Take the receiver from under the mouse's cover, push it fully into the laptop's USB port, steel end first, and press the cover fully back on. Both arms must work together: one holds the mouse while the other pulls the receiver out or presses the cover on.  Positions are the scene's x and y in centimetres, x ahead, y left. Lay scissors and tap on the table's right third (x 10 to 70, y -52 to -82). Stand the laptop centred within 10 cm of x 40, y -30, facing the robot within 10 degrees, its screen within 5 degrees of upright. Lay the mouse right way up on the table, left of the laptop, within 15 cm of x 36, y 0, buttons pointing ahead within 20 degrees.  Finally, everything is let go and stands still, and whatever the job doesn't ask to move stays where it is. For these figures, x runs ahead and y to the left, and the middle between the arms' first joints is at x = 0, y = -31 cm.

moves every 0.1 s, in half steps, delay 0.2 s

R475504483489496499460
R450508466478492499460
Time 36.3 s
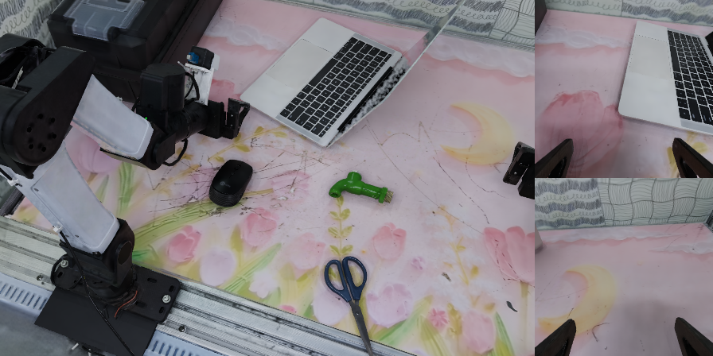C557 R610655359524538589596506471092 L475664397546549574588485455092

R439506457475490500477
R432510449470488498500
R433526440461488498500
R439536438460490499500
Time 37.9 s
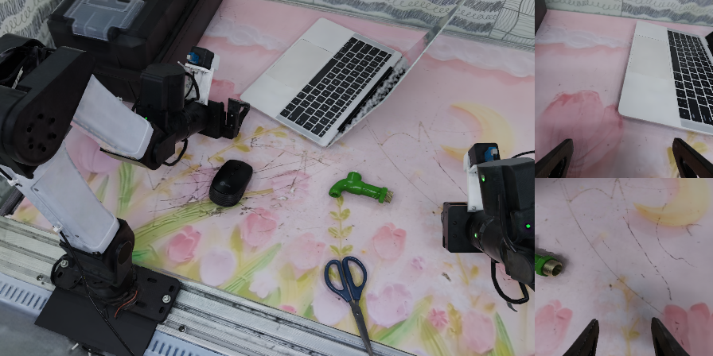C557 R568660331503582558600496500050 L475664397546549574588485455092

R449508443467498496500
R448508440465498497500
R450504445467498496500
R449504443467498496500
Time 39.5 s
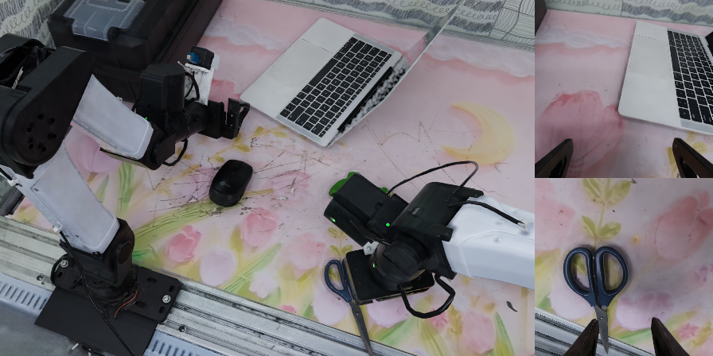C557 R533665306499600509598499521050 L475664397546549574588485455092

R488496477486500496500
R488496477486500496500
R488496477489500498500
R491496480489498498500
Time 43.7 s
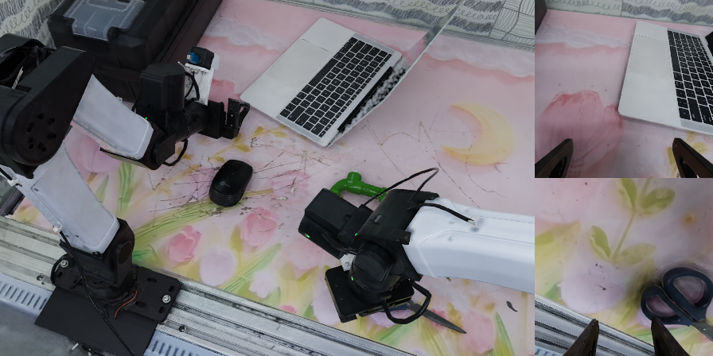C557 R530668302499600500594501534050 L475664397546549574588485455092

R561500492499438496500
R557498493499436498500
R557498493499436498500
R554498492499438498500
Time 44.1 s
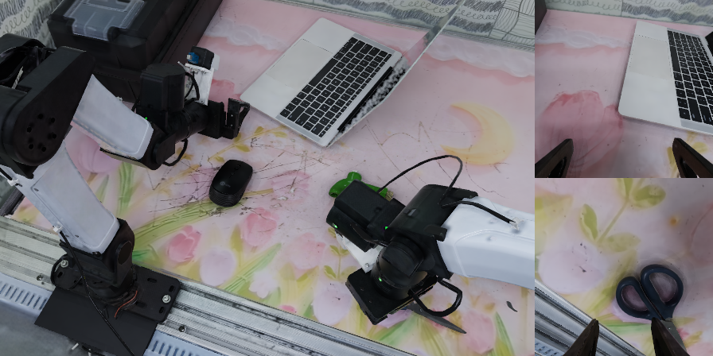C557 R538667302500600500583500556050 L475664397546549574588485455092

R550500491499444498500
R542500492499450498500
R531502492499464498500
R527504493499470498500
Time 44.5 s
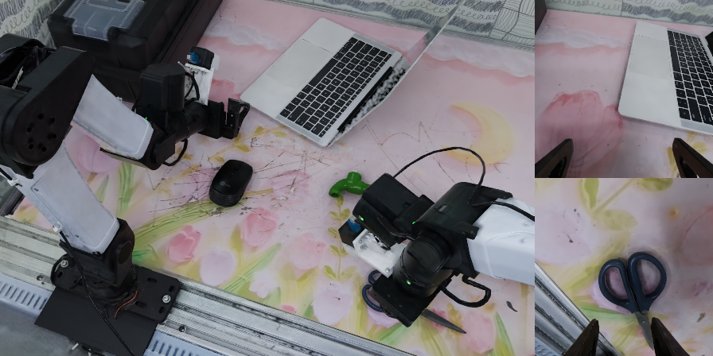C557 R544666302500600500566500575050 L475664397546549574588485455092

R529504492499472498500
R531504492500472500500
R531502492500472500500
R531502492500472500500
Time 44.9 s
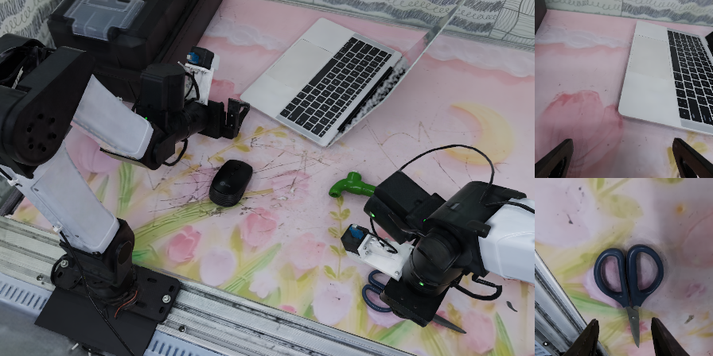C557 R547666302500600500557501582050 L475664397546549574588485455092

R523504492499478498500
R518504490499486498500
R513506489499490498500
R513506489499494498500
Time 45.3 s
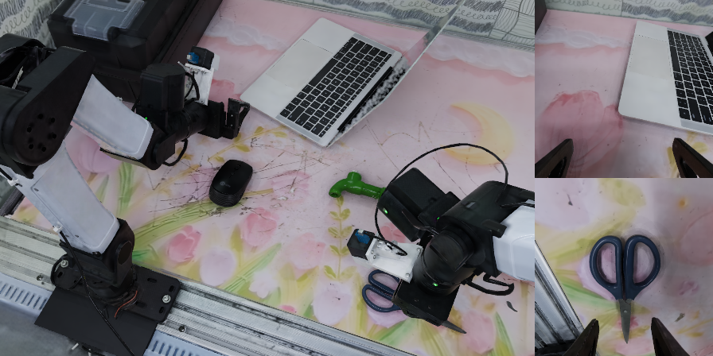C557 R549665302499600500549500587050 L475664397546549574588485455092

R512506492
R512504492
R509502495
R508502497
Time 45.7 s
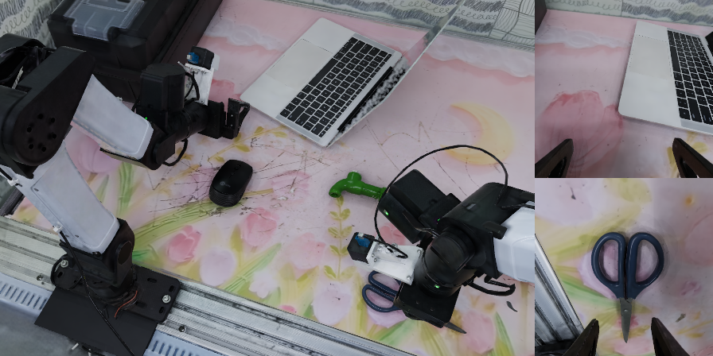C557 R550666301500600499547501588050 L475664397546549574588485455092

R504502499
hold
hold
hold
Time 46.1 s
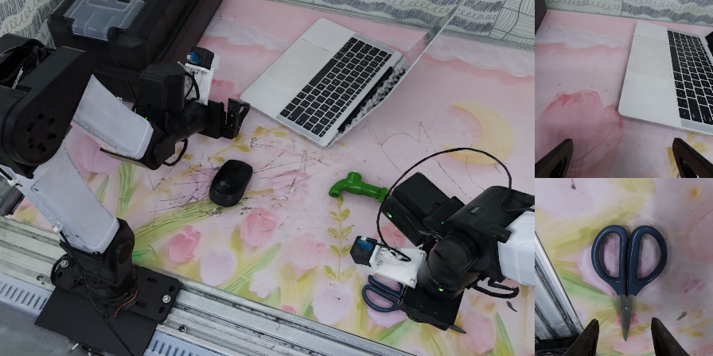C557 R550666301500600500546500589050 L475664397546549574588485455092

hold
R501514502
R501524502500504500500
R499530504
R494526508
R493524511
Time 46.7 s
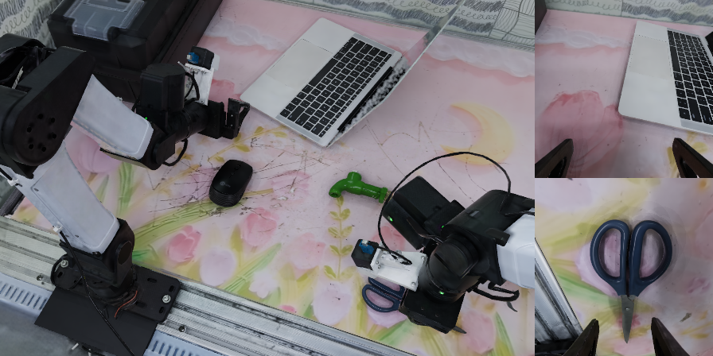C557 R551668300501600498546501589050 L475664397546549574588485455092

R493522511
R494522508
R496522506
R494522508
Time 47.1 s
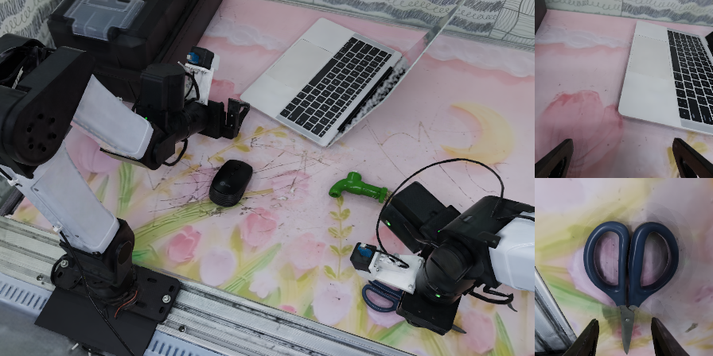C557 R551671300501600499547500589050 L475664397546549574588485455092

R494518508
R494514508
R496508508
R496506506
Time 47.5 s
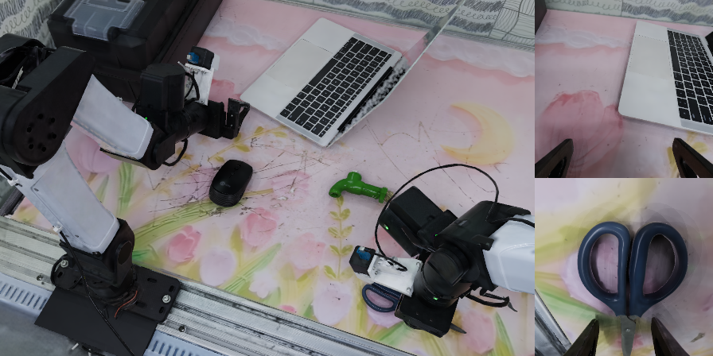C557 R551674300501600499547500588050 L475664397546549574588485455092

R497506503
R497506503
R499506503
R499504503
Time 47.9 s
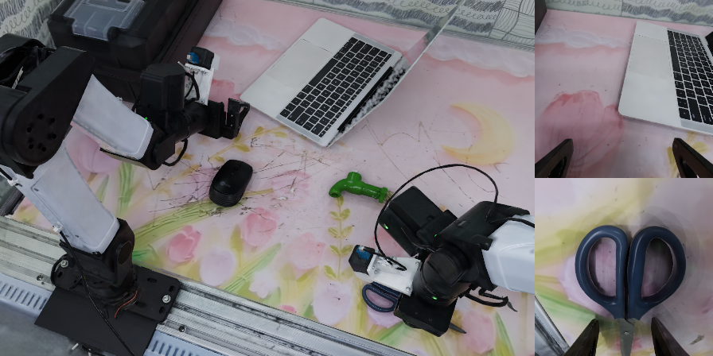C557 R551674301501600499547500588050 L475664397546549574588485455092

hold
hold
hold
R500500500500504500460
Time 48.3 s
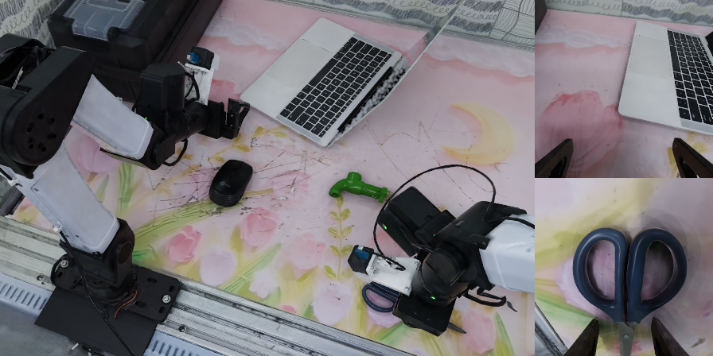C557 R551674301501600499547500588050 L475664397546549574588485455092

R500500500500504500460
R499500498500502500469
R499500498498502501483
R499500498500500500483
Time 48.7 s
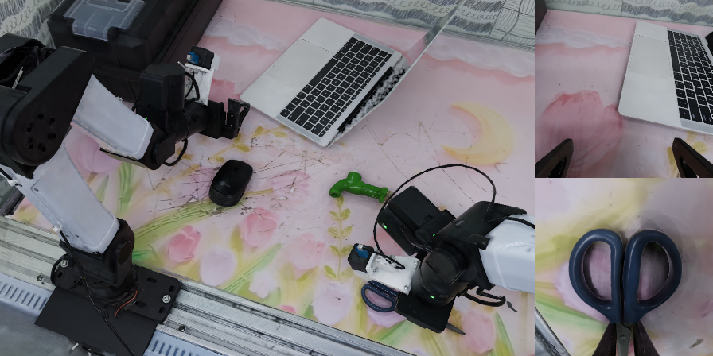C557 R550674301500600500548500588017 L475664397546549574588485455092

R499500498500500500483
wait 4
R507468502
R512436504
R522420509500508500490
R525414519503514501490
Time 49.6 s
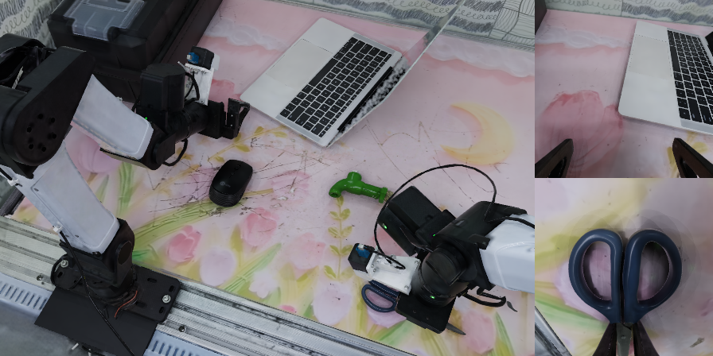C557 R552673301501600499549500587017 L475664397546549574588485455092

R539442516500524500490
R550466510496532499490
R553480512497538499490
R548482517501542502490
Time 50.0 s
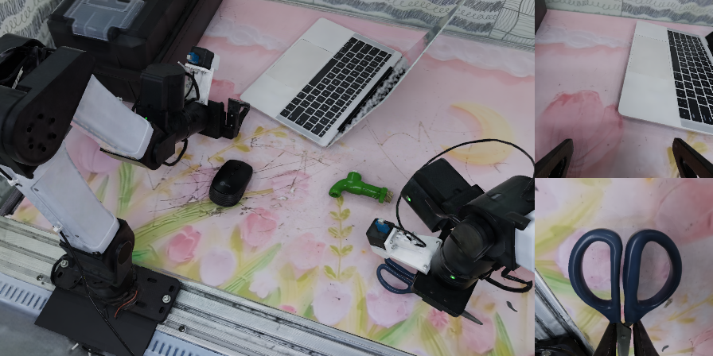C557 R557664304501600500561500579017 L475664397546549574588485455092

R546480522503544503490
R546482524503546503490
R544482525503546503490
R541482528505546502490
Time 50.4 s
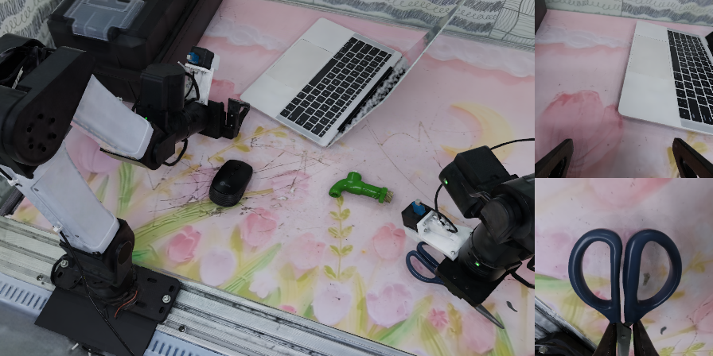C557 R567664306501600498579500561017 L475664397546549574588485455092

R542480530505546502490
R543482532505548502490
R545484533505548502490
R545484533505548502490
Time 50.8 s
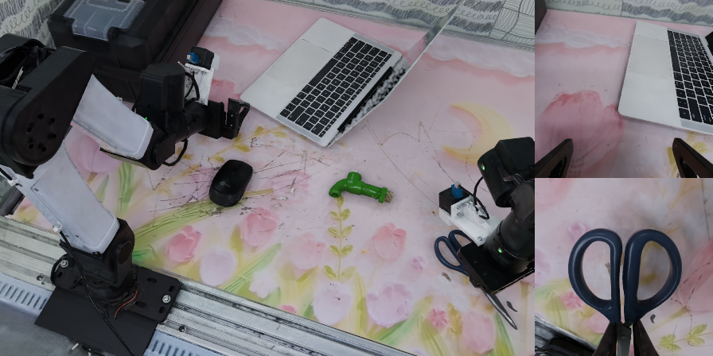C557 R575663309501600498592500539017 L475664397546549574588485455092

R544484536505548502490
R545484538505548502490
R545488538507546502486
R545492538507544502486
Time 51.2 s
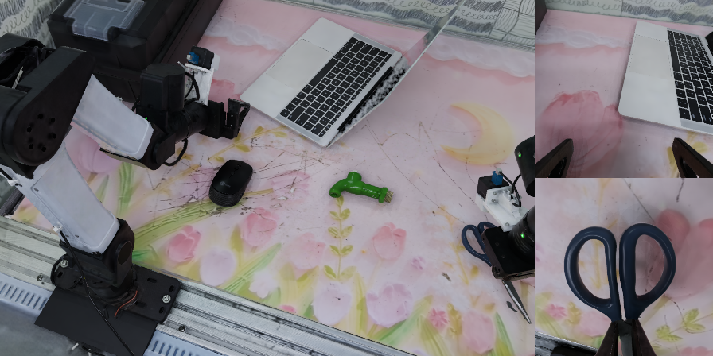C557 R583663312501600497599500512014 L475664397546549574588485455092

R536510536509534501486
R529520536508524499490
R517520532508514499490
R513522525508506499490
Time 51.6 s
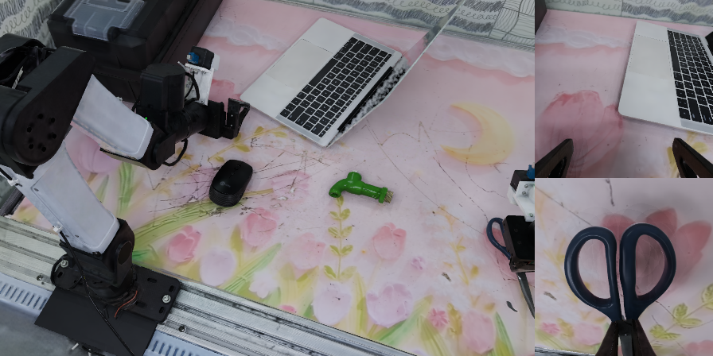C557 R590665315500600496600499492014 L475664397546549574588485455092

R508524518506502500490
R507524515
R506520513
R506516513
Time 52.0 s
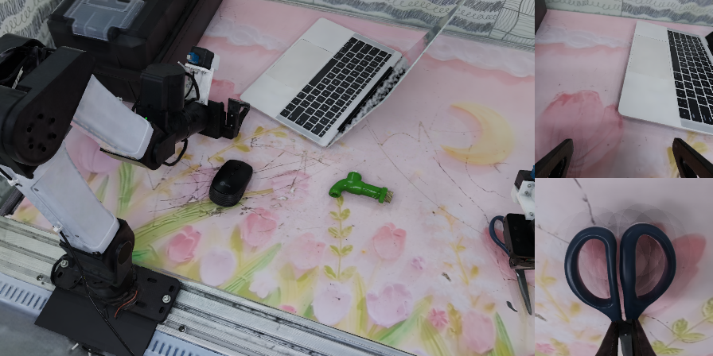C557 R591669316500600497599499489014 L475664397546549574588485455092

R505514515506498500490
R505516513
R505516513
R504510511
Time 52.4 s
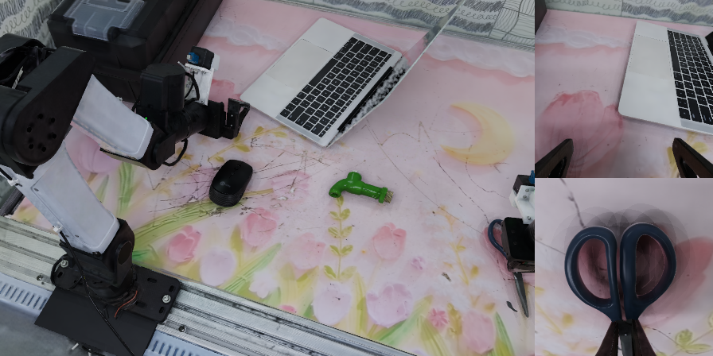C557 R592672316501600498599499488014 L475664397546549574588485455092

R504504511
R503504508
R502502506
R500502506
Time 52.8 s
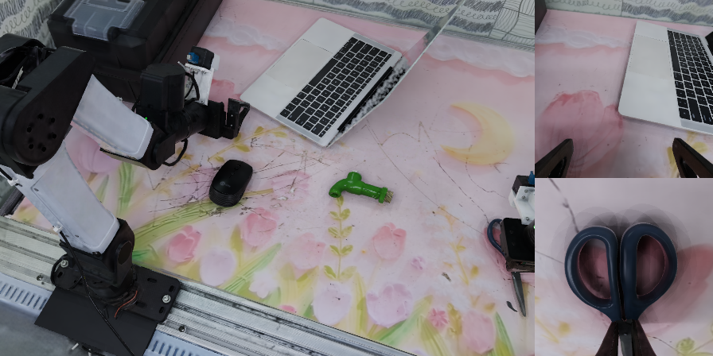C557 R592673317501600499599499487014 L475664397546549574588485455092

R499502504
R499502504
R499502504
R499502504
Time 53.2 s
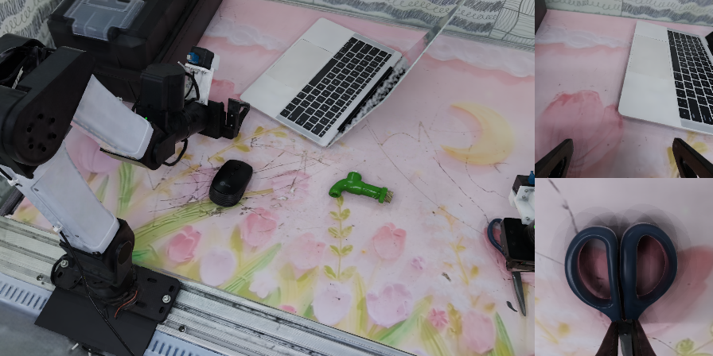C557 R592673317501600499599499488014 L475664397546549574588485455092

R499502504
R499500503 L502500480486500509500
R499498503 L505502458474500517500
R498496501 L504496444463500523500
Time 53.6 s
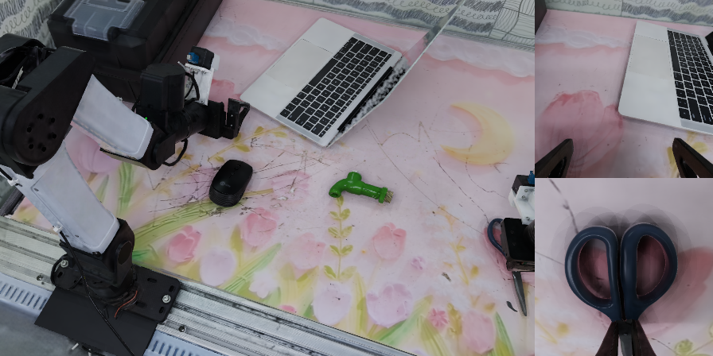C557 R592673317501600499599499489014 L474664397546550573588484455092

R498494501 L505494441460500526500
R497494499501500502534 L497508436453496531500
R497494499501500502534 L491524425446496535500
R498464501501500502526 L486526422446494535500
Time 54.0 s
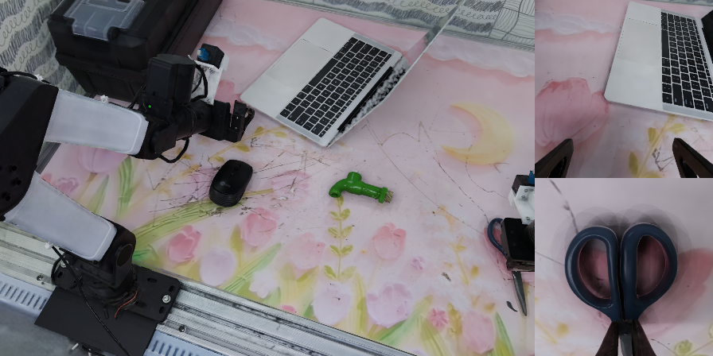C557 R592673317501600499599499489022 L478661389543564564588487454092

R498434501 L484518427450494534500
R499426504 L482510441463494527500
R484426510506490500507 L484504440463494527500
R468442505506480504507 L484502436461494528500
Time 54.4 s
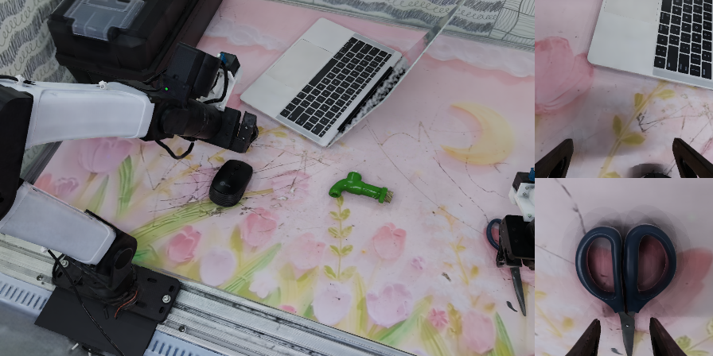C557 R592669319500600500599500490047 L479663379533583546589489456092

R449460505507468508500 L489496432458494531500
R437470513511460509500 L490500427454494533500
R431476521516456509500 L484506421451494536500
R431480526520456510500 L481506418450494538500
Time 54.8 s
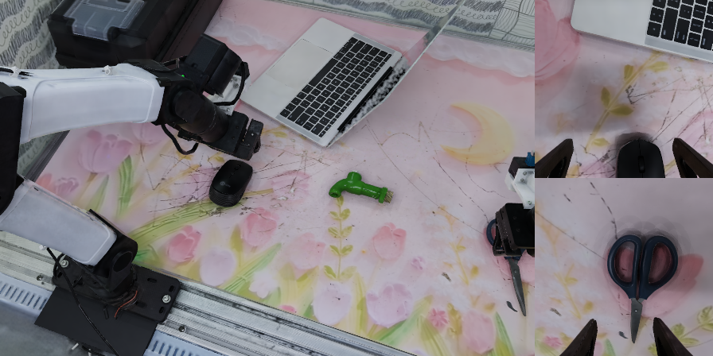C557 R587664320496600503600504502053 L480662371523592530590492457092

R431484528521456512500 L480502416450494538500
R431486528523454511500 L480498416452496538500
R431488528523454511500 L478496436464496529500
R429488528523454511500 L478496455475496519500
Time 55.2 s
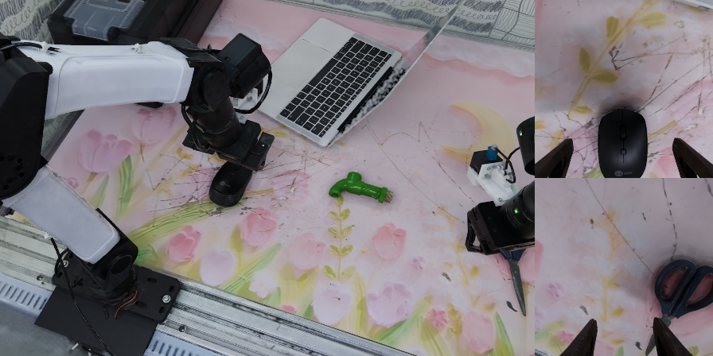C557 R576664324489599508596508526053 L481663361508599510591497458092

R430488530523454513500 L480494471485494511500
R428490531523452513500 L487492481490496508500
R427494529522452514500 L491492486494496506500
R427496527519452513500 L492492490493498504500
